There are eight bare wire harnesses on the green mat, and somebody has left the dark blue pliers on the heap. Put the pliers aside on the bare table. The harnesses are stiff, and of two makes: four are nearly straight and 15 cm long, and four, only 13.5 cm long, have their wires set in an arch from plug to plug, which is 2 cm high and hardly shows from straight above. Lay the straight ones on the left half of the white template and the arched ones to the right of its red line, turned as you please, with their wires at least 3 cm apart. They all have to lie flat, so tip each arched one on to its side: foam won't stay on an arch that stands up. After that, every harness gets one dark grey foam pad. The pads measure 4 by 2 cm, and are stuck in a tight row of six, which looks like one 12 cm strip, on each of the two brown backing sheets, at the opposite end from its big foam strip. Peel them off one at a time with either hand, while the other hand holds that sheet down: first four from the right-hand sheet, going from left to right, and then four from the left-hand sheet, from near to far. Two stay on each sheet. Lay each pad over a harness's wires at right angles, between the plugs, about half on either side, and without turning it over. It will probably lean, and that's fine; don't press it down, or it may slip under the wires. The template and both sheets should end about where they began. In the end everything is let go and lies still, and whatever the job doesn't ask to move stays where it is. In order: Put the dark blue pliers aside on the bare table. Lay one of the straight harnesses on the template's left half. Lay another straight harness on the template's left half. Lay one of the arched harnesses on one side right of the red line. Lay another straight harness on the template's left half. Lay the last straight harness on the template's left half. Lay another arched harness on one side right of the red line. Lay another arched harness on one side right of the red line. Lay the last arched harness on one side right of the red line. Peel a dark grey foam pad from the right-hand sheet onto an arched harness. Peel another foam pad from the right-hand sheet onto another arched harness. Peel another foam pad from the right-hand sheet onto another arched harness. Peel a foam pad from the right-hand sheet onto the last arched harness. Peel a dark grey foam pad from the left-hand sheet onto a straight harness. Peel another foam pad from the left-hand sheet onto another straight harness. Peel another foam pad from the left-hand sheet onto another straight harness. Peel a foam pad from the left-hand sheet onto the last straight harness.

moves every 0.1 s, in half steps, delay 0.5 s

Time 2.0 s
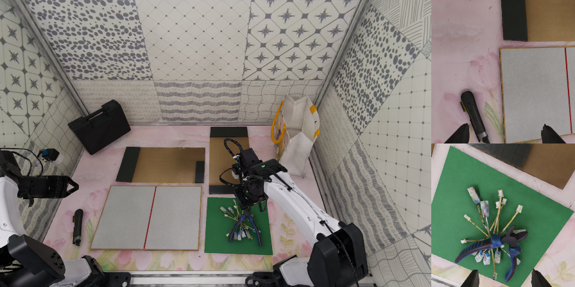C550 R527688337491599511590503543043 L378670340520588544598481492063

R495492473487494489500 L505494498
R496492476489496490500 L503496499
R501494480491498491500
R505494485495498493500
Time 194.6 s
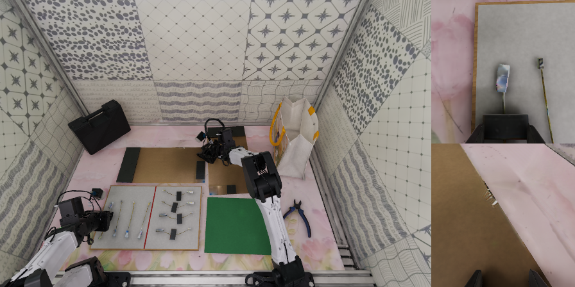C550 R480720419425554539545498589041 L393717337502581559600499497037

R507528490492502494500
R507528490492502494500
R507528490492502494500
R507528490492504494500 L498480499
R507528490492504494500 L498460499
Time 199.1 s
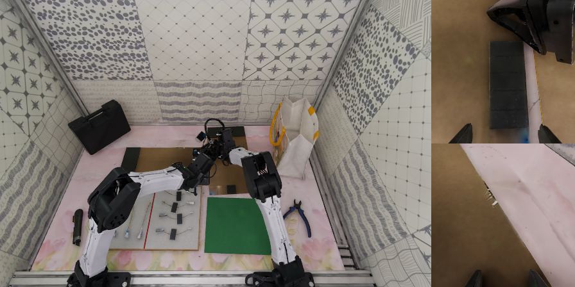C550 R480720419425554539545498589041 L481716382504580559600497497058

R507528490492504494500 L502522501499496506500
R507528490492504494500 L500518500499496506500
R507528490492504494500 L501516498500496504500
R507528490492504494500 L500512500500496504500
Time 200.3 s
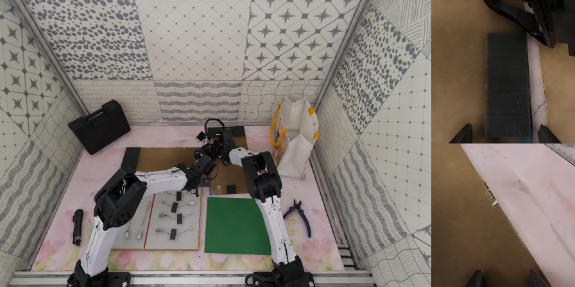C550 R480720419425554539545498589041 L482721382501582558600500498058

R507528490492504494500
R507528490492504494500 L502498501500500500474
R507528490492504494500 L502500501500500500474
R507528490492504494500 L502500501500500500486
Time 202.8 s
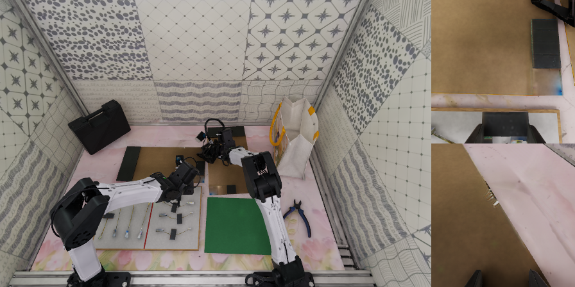C550 R480720419425554539545498589041 L464708367502579561600497501038

R507528490491502496500 L433488455
R507528490491502496500 L429494449498504499500
R507528490491504496500 L429496449
R505528489491502496500 L430498447497504501500
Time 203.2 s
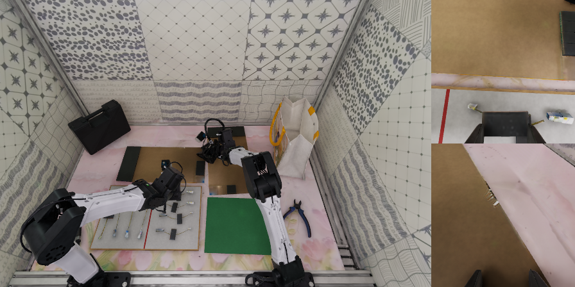C550 R480720419425554539545498589041 L453706361500579561600497503038

R505528489491502496500 L427504444495504502500
R507528490491502496500 L428506442495506502500
R507528490491504496500 L429508440494506504500
R507528490491504496500 L430508438494506504500
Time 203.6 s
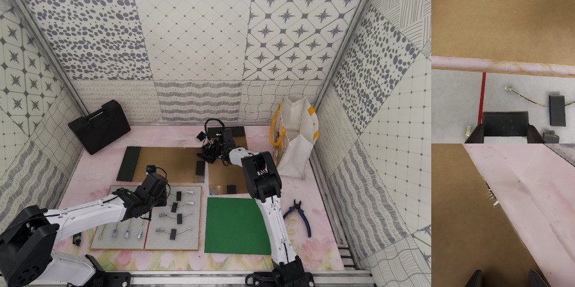C550 R480720419425554539545498589041 L440705354500579562600497505038

R507528490491502496500 L430510438494506504500
R507528490491502496500 L428514438491508504500
R507528490491502496500 L431518437491508504500
R507528490491504496500 L434520436489510504500
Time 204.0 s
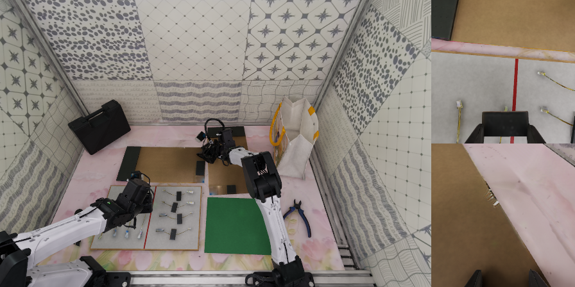C550 R480720419425554539545498589041 L428704347498579562600497507038

R507528490491504496500 L441528435489512504500
R507528490491502496500 L450532439489514504500
R507528490491502496500 L470534452490516502500
R505528489491502496500 L490540466491516500500
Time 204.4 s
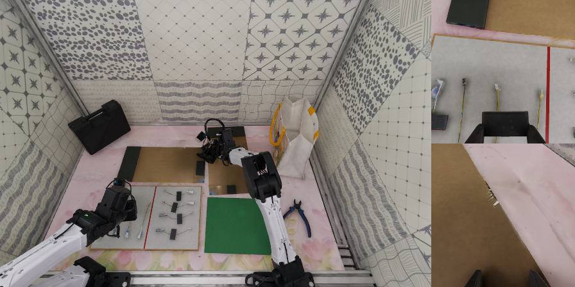C550 R480720419425554539545498589041 L415703339495579562599498510038

R507528490491504496500 L504546478494516499500
R507528490491504496500 L511536487496516498500
R507528490491502496500 L509528496501512498500
R507528490491502496500 L507520504506508496500
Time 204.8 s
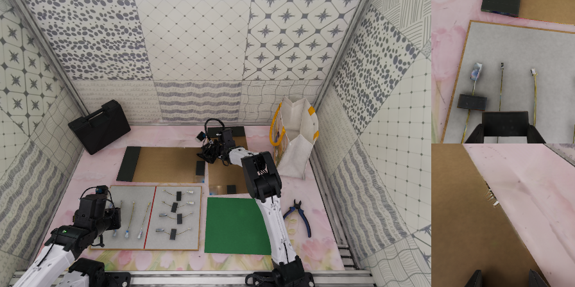C550 R480720419425554539545498589041 L404704332492579561599500513038

R507528490491502496500 L507520504506506496500
R507528490491502496500 L506520505506506496500
R507528490491504496500 L507516508508506497500
R507528490491504496500 L507516508508506497500
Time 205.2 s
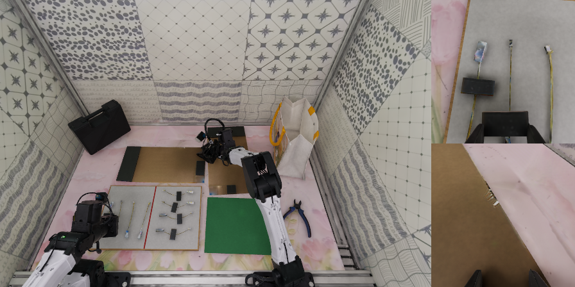C550 R480720419425554539545498589041 L403710329494583556600502509038

R507528490491502496500 L508518506506506496500
R507528490491502496500 L507516508506506496500
R507528490491504496500 L507516508506506496500
R507528490491504496500 L508512506506506496500
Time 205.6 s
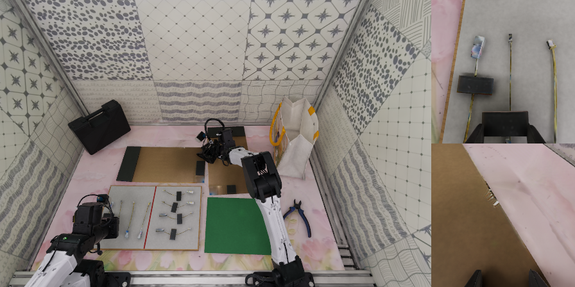C550 R480720419425554539545498589041 L403713328494583556600502508038

R507528490491502496500 L508508506506506496500
R507528490491502496500 L508504506506504496500
R507528490491502496500 L506504505506504496500
R505528489491502496500 L507504504505504498500
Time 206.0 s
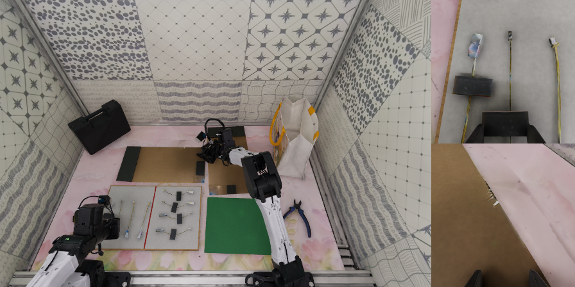C550 R480720419425554539545498589041 L403715328494583556600502508038

R505528489491502496500 L508504502505504498500
R507528490491504496500 L505502503504504497500
R507528490491502496500 L504498504
R507528490491502496500 L504498504
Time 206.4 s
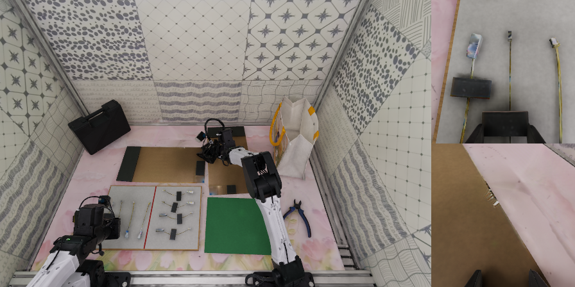C550 R480720419425554539545498589041 L403715329495582557600501507038

R507528490491504496500
R507528490491504496500
R507528490491502496500
R507528490491502496500
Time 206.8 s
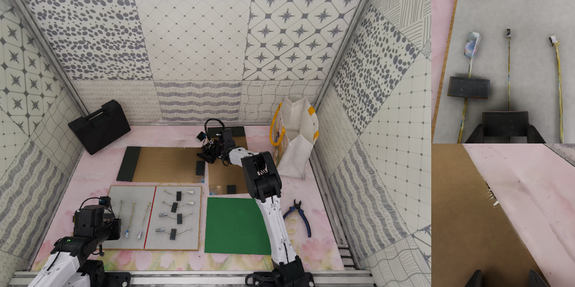C550 R480720419425554539545498589041 L404716329496582558600500506038

R507528490491504496500 L498500499500500500514
R507528490491504496500 L498500499500500500513
R507528490491502496500 L498500499500500500508
R507528490491502496500
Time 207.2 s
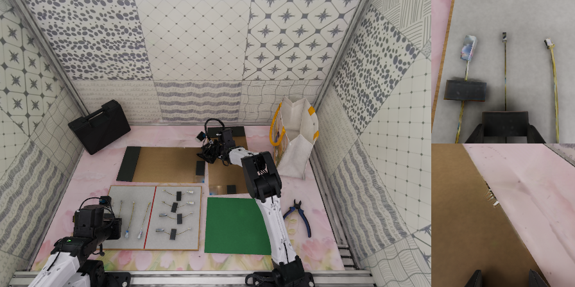C550 R480720419425554539545498589041 L404716329497581558600500506038

R507528490491502496500
R507528490491504496500
R505528489491502496500 L501482498
R507528490491502496500 L501464498
